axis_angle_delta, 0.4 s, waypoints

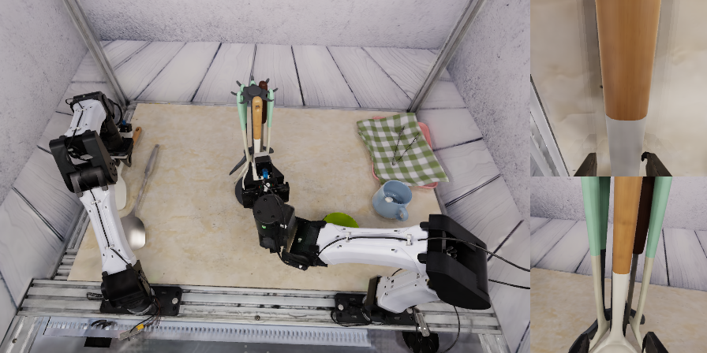R 256 6 274, 98 18 -2, 19 -98 4, 35. L 429 479 24, -11 2 -99, 0 -100 -2, 32. Camera -142 -11 825, 56 1 -83, 3 -100 2

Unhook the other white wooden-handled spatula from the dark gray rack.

right position: 0.1 0.1 0.4; rotation: 0.68 -0.29 -0.68 1.5; gripper: 3.6
left position: -1.1 -0.4 1.1; rotation: -0.70 0.71 -0.01 2.7; gripper: 3.3
